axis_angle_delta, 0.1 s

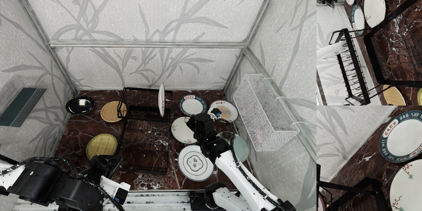R 326 -233 242, 89 0 -46, -34 -67 -66, 23. L 77 91 340, 63 -54 -55, -42 36 -83, 33. Camera -114 -41 887, 63 -2 -78, -1 -100 1

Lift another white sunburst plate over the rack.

right position: 1.6 -2.0 -0.9; rotation: 0.58 -0.26 -0.78 11.9; gripper: 2.9
left position: 0.0 0.0 0.0; rotation: 0.31 -0.82 0.49 0.1; gripper: 3.4
